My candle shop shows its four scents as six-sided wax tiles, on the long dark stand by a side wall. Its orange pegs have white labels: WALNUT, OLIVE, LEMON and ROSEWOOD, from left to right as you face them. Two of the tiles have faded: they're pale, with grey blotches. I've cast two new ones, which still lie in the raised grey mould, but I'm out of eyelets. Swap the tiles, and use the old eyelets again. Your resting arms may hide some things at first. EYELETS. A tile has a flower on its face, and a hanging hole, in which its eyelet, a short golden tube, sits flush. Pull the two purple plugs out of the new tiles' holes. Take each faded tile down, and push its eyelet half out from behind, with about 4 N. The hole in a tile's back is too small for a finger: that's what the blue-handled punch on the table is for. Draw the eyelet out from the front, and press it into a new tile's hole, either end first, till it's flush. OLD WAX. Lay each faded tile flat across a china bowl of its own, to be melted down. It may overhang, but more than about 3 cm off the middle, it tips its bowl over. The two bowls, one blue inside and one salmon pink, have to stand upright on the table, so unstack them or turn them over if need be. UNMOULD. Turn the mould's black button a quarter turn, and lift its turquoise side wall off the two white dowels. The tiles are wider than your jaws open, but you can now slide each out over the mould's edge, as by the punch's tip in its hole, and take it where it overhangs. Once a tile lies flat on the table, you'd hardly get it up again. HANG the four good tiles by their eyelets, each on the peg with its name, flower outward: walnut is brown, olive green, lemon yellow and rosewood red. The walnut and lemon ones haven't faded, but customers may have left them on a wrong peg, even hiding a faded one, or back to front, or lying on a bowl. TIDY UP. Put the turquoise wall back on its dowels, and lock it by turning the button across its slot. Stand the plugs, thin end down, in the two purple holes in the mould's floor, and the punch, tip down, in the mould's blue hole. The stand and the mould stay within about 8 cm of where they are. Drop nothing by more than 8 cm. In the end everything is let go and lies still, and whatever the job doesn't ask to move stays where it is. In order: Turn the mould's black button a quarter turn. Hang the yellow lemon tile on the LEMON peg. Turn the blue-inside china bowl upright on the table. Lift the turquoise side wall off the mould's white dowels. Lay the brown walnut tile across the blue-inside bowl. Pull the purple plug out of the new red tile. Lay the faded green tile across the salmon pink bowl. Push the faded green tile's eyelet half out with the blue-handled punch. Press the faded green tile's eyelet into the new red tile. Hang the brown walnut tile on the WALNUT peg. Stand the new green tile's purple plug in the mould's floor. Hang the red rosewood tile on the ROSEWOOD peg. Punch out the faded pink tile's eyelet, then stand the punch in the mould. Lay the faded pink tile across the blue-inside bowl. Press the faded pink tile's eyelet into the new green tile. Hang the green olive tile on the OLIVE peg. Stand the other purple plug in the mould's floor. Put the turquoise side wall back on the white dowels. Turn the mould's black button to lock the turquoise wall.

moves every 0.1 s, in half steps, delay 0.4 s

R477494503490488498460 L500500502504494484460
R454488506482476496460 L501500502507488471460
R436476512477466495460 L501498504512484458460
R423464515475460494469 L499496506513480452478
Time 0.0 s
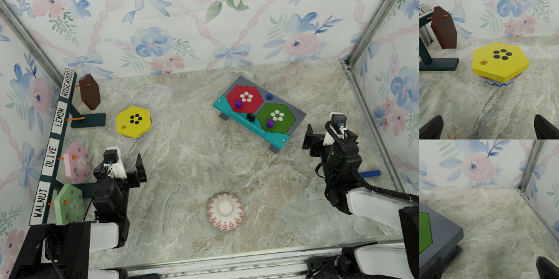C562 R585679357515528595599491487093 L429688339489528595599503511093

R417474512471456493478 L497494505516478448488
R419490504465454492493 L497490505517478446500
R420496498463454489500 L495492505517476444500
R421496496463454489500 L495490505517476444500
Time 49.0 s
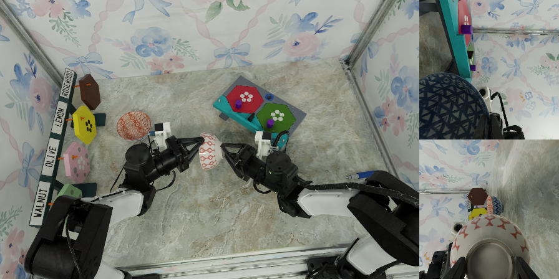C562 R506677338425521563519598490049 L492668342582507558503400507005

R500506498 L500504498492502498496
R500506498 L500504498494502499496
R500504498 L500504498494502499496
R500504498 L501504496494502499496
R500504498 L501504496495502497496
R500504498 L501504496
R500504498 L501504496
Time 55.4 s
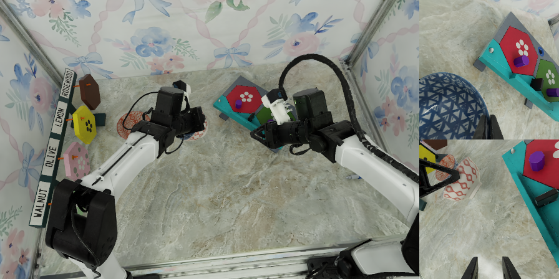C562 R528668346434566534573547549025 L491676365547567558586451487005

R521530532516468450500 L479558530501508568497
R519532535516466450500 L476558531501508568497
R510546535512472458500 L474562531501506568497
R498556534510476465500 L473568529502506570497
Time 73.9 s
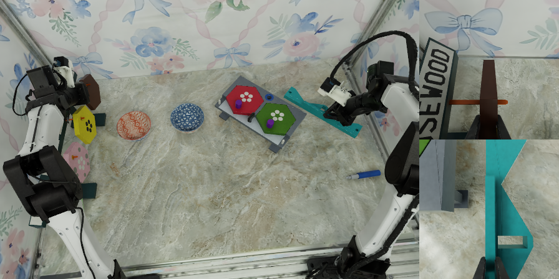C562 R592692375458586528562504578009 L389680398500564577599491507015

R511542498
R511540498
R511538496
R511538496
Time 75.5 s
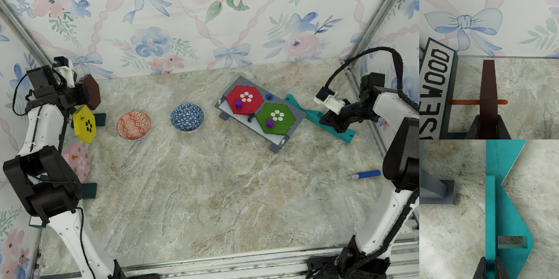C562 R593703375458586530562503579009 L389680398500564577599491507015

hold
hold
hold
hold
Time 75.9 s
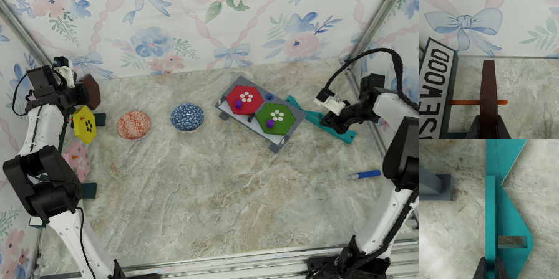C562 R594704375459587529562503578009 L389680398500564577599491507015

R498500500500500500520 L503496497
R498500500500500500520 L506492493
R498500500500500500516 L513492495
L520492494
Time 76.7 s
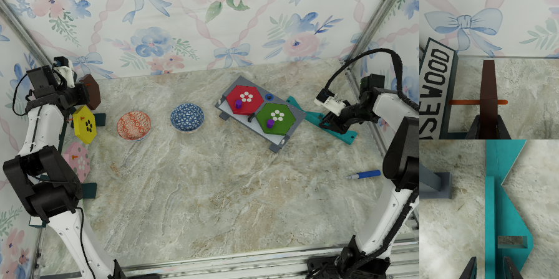C562 R594705375460587529562503578028 L389680398500564577599491507015

R511424488 L581486498
R511396490 L593486499
R484380496511500498510 L588476494503508503490
R458378496513500499510 L577468487508512508490
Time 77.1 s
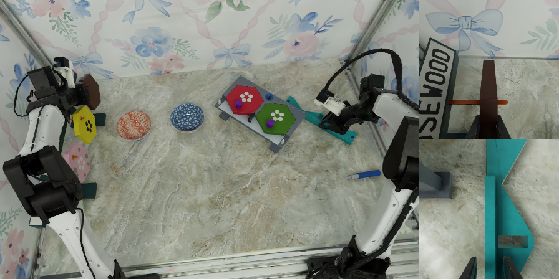C562 R594705374460587528562503578028 L389680398499563577599492508015

R440388494512502501506 L557450483516514512490
R423404496508502502500 L530406484528514521490
R420418500507504504500 L516392483533514524490
R422426500505508503500 L518384486539516527490
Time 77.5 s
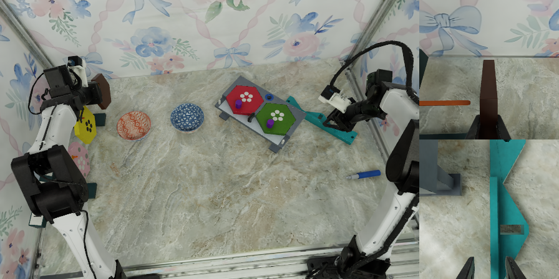C562 R595696372460587528563504578034 L401683398502565576600492505015

R423430505507508504500 L523384489541520528490
R420432508509508504500 L529390490542522530490
R419434512513508505500 L535398490542522530490
R417436520516508504500 L538406488542522530490
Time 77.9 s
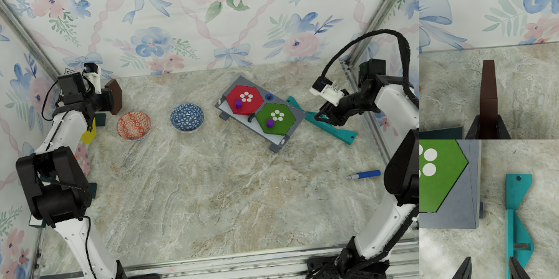C562 R583685372458586530561502579037 L409684395506563577600496496015

R417438522518506504500 L538410488542522530490
R416440524518506504500 L535408490542522532490
R418438526517506506500 L533406489544520533490
R417434530519508506500 L536406488544520531490
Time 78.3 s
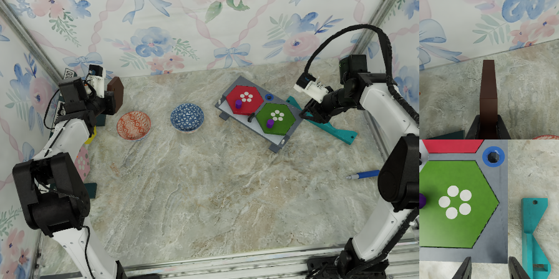C562 R569681372457585530561503579037 L413680393509555583599506485015

R416430534521508507500 L536408486546520531490
R413436531519508508500 L536412486546522531490
R411442529516508510500 L536414486546522531490
R412450527512508509500 L536416486546520531490
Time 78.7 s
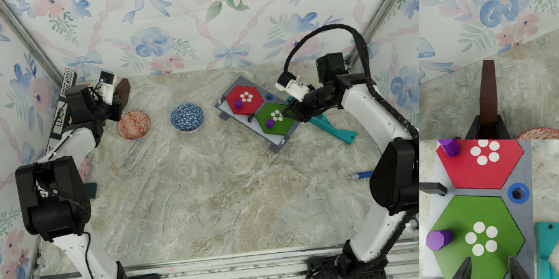C562 R555679372455584531560502580037 L419680390514548586595519475015

R412470527508508510500 L543416483548522534490
R412490527504508511500 L548416480550524534490
R433500523504510511500 L539414484547520529490
R447510533504510507500 L543416481546522531490
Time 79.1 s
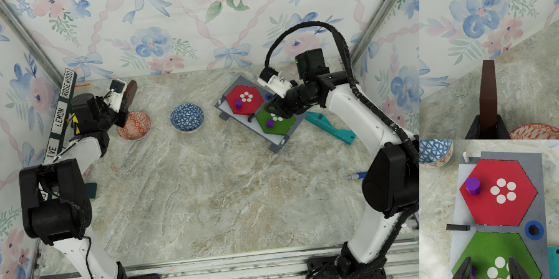C562 R541673373453581535559500581037 L425680388519540589589532466015

R457514543509508506500 L549422476550526534490
R470508542509508504500 L556428472551528537490
R480494534509506504500 L560430471553530539490
R487474528511506505500 L563434469553532539490
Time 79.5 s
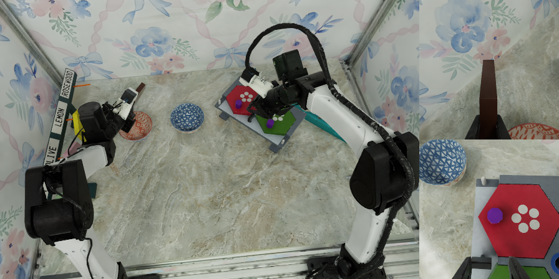C562 R528675374451580534560503580037 L432680385526532591580546461015

R490464526513504505500 L560438471555532539490
R490464524513504505500 L559446468553530539490
R489466522511504505500 L559458468551530538490
R492470519509502504500 L559470468548530540490
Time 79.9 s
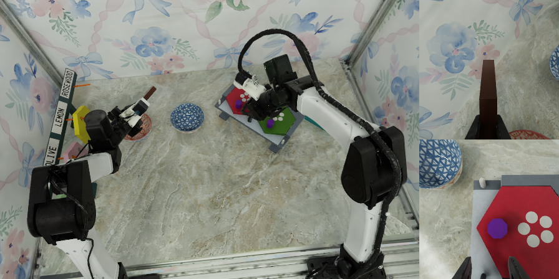C562 R525681376451581533561504579037 L440679382536523590565563458015

R493480511507502504500 L559480467546530539490
R497492503 L559484467544528539490
R498500500 L558484464545528537490
R499502496 L560484465543528537490
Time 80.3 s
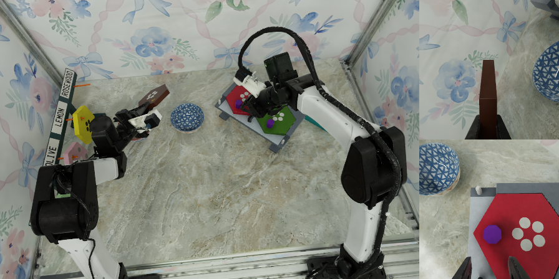C562 R524678378451579536562502578037 L450675378549512586546581463015

R501504494 L558486464543528537490
R503504495 L555494466541528536490
R503504495 L550500469539526534490
R503502497 L539504474531518528490
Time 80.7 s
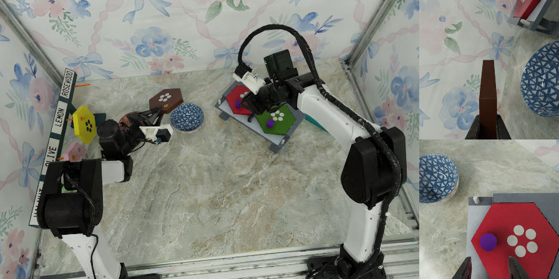C562 R524676380450577539563501578037 L460676373562507579525593472015

L523508483522510520490
L511510488516504512490
L502514492513500507490
L501514494509500506490
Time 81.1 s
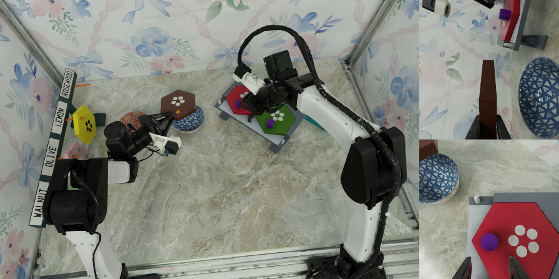C562 R523677380450577539563501578037 L469677369572505569506599486015

L501510494507498504490
L501504494507498504490
L501502494508498502490
L501506494506498501490
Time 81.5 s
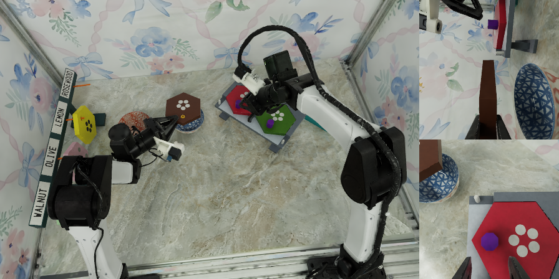C562 R523677380450578539563501578037 L471681367575506565500600492015

L501502494
L501496494
L499490494
L499488496
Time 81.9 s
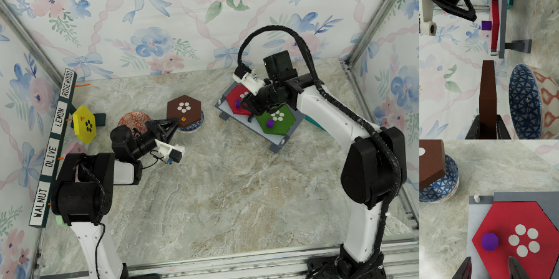C562 R523677380450578539563501578037 L471684367576506565498600493015

L499488498
L498486501
L497484503
L497486503
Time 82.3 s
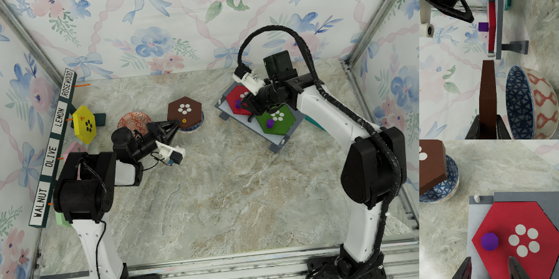C562 R523677380450578539563501578037 L472685367576506565498600493015

L497486503
L498486501
L500486502
L500490500
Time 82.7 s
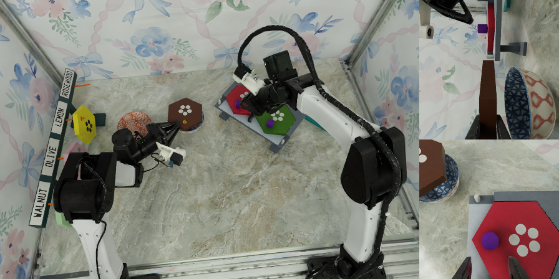C562 R524677379450578539563501578037 L472685366576506565498600494015

hold
hold
hold
hold
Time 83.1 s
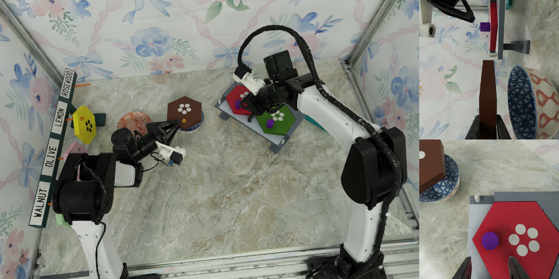C562 R524676379450578539563501578037 L472684366575505565498600495015

R492512506 L504514491
R483522512 L508524481500502502490
R479530518 L509532479
R475538521 L508536485
R477538521 L502532492
R478542524 L499538498
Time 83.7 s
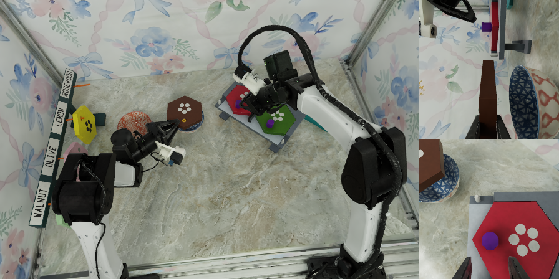C562 R524676379450578539563501578037 L472684366575505566498600495015

R480538524 L499544498
R480534526 L499548498494500501490
R480530526 L499544498494500501490
R482524525 L498544500494500501490
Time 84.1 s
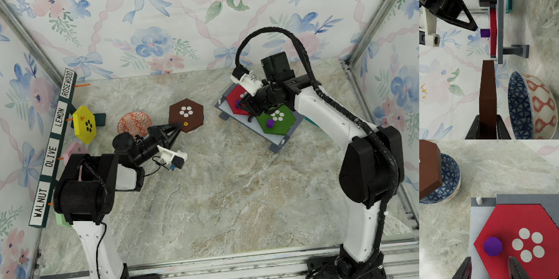C562 R522678380450578538562501578037 L473684363576503565497600498015

R485520521 L498546500494500501490
R487518520 L498548500494500501490
R487520520 L500544500494500501490
R488520518 L500534500
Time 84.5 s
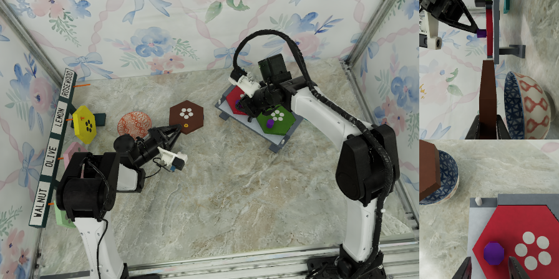C562 R521681380450578538562502578037 L473687363576503565497600498015

R491518514 L500528502
R494514507 L500526502
R499502506 L500528502
R499496504 L500528502
